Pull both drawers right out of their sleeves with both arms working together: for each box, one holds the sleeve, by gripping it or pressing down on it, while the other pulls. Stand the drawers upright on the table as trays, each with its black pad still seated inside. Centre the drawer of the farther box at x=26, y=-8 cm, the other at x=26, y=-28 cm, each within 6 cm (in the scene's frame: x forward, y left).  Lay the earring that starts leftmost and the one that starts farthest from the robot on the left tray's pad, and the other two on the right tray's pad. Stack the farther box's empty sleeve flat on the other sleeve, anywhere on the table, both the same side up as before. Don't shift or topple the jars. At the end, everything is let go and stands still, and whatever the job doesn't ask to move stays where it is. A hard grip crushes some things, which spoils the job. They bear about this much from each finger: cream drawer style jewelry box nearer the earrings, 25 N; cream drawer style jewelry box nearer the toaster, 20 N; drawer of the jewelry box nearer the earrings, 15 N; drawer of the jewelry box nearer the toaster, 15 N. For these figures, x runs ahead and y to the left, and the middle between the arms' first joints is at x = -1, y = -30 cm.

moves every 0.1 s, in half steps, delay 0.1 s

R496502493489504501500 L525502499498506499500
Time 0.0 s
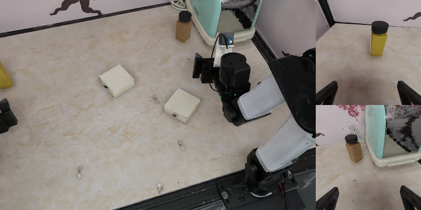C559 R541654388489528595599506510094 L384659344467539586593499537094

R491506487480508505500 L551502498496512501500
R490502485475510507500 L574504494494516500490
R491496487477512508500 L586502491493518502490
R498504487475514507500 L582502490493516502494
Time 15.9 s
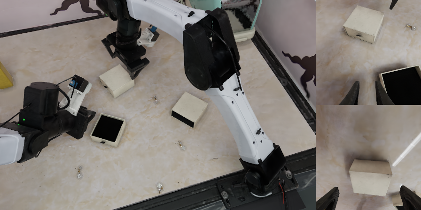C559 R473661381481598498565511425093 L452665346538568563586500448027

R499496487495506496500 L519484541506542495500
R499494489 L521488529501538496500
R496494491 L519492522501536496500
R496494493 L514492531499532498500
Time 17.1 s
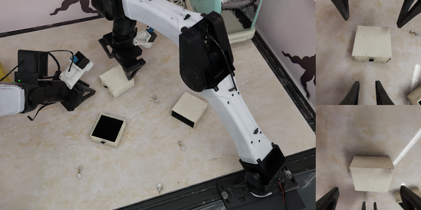C559 R472660380483598496562508422093 L451665363554566552568502427027

L512490503497514495500
L513492498497512495500
L514492496497512495500
L514492496499510496500
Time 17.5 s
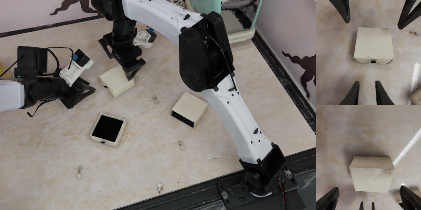C559 R472660380483598496562508422093 L451665364555567550566501425027

L514490496499510496500
L513490498499510496500
L511492497499508496500
L509496498499506496500
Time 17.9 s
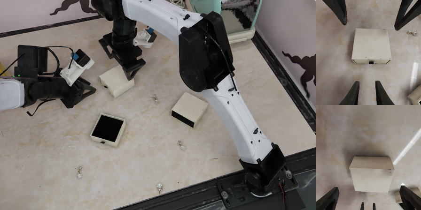C559 R472660380483598496562508422093 L452664364557566548564501423027

L505500497
hold
hold
hold
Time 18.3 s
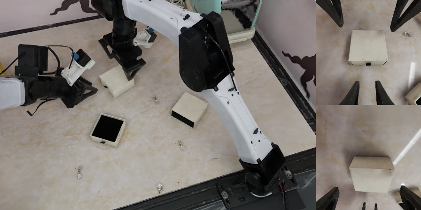C559 R472660380483598496562508422093 L453664364559566546562499422027

hold
R500516500499498498500 L510516509
R499530502495498494500 L519530514
R498530501495498494500 L521532514
R500536500493498494500 L522526517502496501500
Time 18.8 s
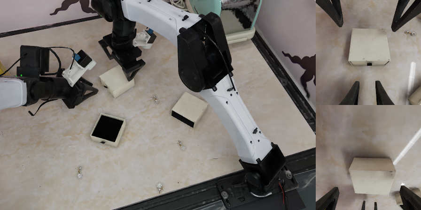C559 R471662381483599496563507422093 L453667365560566546562498422027

R506532495494496492500 L527512520504496501500
R506528495496496493500 L527508522506494502500
R504520495495496494500 L517506520506494502500
R506518495495496494500 L511504518504494501500
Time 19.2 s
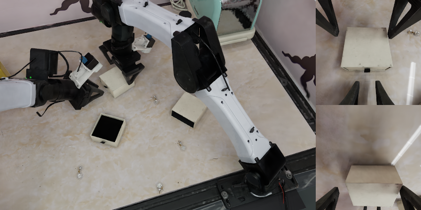C559 R471668381486599493563503422093 L456670366560566545561498421027

R504516495497496495500 L508502517502494501500
R506518493495496494500 L510502515502494501500
R506520493495496494500 L513502514
R506522493495496494500 L515502513
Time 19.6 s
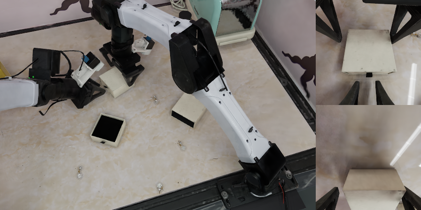C559 R471670381487599491564501423093 L457671368560565546562498422027

R506520493495496494500 L511502512
R506510495 L507500510
R504504495 L506500508
R506502495 L504500507
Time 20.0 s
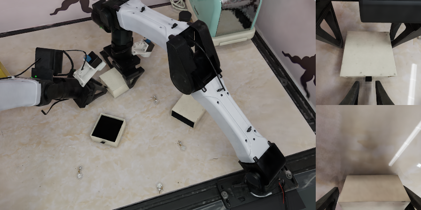C559 R471673381489599490564499423093 L458671368560565546562498422027

R506500493 L505500506
R506502495 L505500506
R506502495 L505500506
R503500497 L503502503
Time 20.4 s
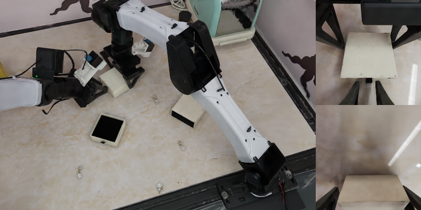C559 R472673381489599489565499424093 L459671369559565547563499422027

hold
hold
hold
hold
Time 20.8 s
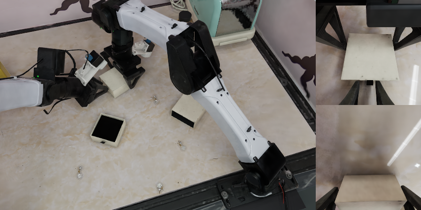C559 R472673380490599489565498424093 L459671369558565548564500423027

hold
R500502500502500501480 L501502498499502502480
R500502500502500501480 L501502498499502502480
R500502500502500501489 L501502498499502502490
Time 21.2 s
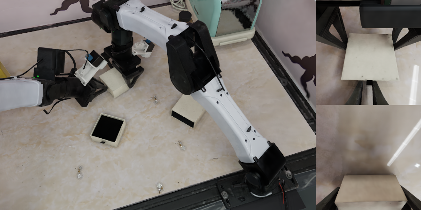C559 R472673380490599489565498424081 L459671369558565548564500423013

hold
hold
hold
R499500502500502500506 L485498487
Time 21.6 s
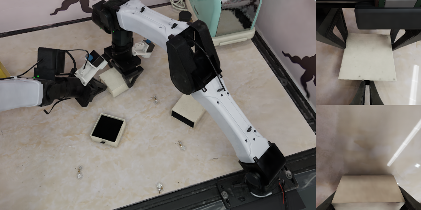C559 R472673380490599489565498424078 L459671369558565548564500423009

L470496475
L455494460
L443494444
L437492438
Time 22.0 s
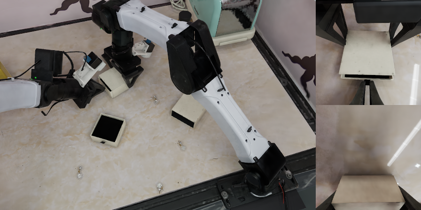C559 R472673380490599489565498424078 L457671367558566548563501423009

L438490440
L458488457
L464486460
L469484462
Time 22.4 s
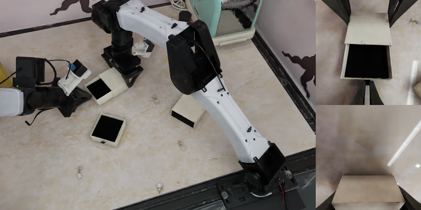C559 R472673380490599489565499424078 L448671361557567547564500423009

L468484460
L473484465
L483478472
L488472476504502495500
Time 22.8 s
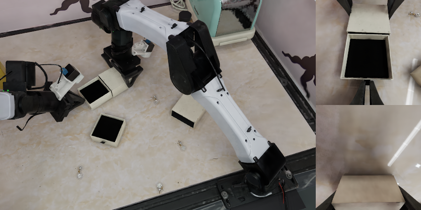C559 R472673380490599489565498424078 L443671357557568547564500423009

L492468479504502495500
L491464481504502495500
L491464481504502495500
L491466481502502494500
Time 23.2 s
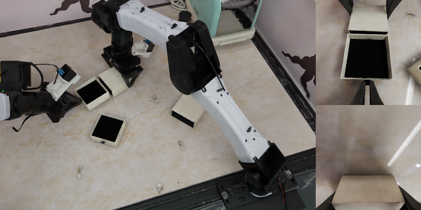C559 R472673380490599489565498424078 L442670356556568547564500423009

L494470484504504495500
L498474485504504495500
L499476487504504495500
L501476490504502493500
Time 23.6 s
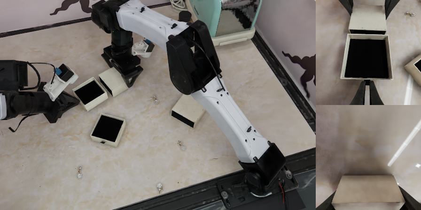C559 R472673380490599489565498424078 L441669354557568546564499423009

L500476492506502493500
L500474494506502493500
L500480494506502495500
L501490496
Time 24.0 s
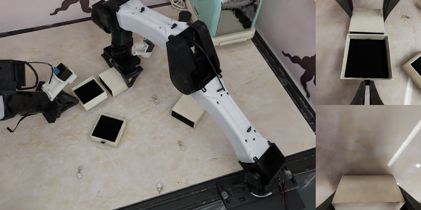C559 R472673380490599489565498424078 L441666354558566547564500423009

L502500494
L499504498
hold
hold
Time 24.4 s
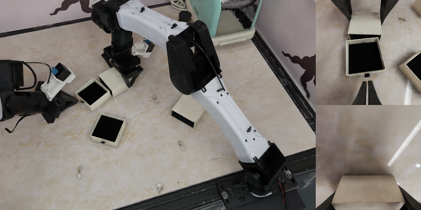C559 R472673380490599489565498424078 L441665353559565547563499422005

L500500500
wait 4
L501510502500490500522
L503520503500480500522
L503524505500478500513
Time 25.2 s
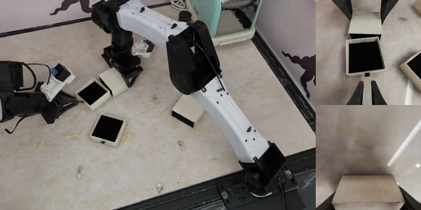C559 R472673380490599489565498424078 L441666353559565548564499423021

L504518514499478502500
L503508524503480503500
L503510524501482502500
L505514520499484502500
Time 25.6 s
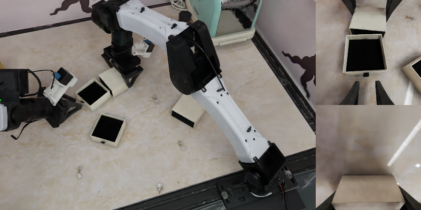C559 R472673380490599489565498424078 L442669353555565553570500428027

L505518518498488501500
L506522516498492501500
L503524511496492501500
L500524508496494501500
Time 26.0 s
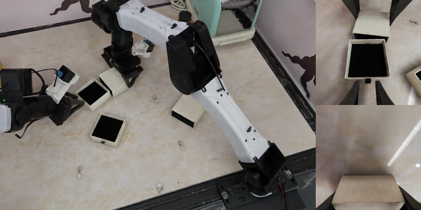C559 R472673380490599489565498424078 L443668355553564556572501430027

L500520506496494501500
L498520506495496503500
L499522504493496502500
L499522502493496502500
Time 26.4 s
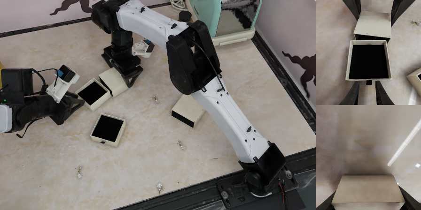C559 R472673380490599489565498424078 L443669356553564556572501431027

L499518504493496502500
L501506504
L500500506
L500496506
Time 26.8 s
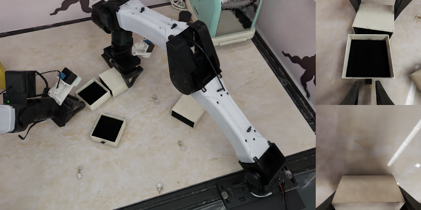C559 R472673380490599489565498424078 L443672355551566555573500432027

L499496504
hold
hold
hold
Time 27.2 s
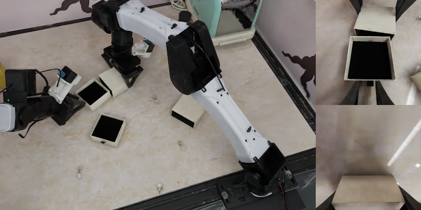C559 R472673380490599489565498424078 L443671356551566555574500432027

hold
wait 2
L504498499
L507498498
L507498498502500499480
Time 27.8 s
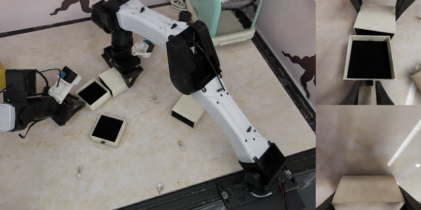C559 R472673380490599489565498424078 L443671356551566555574500432027

L505498497502500499480
L502498499502500499490
hold
hold
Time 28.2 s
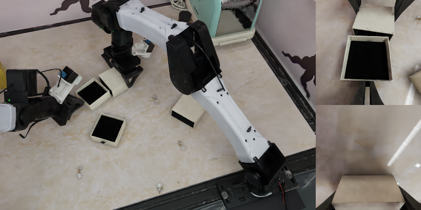C559 R472673380490599489565498424078 L444671356551566555573499432009

hold
L500488494
L495476488
L492464485
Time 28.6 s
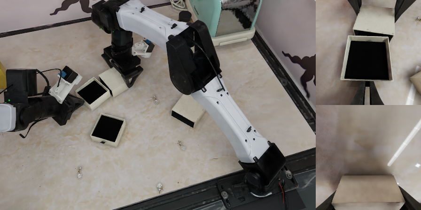C559 R472673380490599489565498424078 L444671356551566555574500432009

L490452483
L494462484
L495478488
L495490490
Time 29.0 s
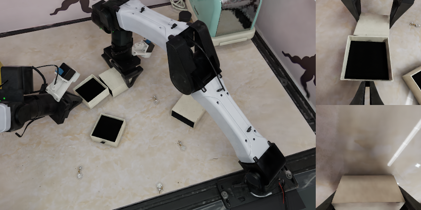C559 R472673380490599489565498424078 L443666355551565556574500432009

L496492493
L495490494
L495490496
L497488497
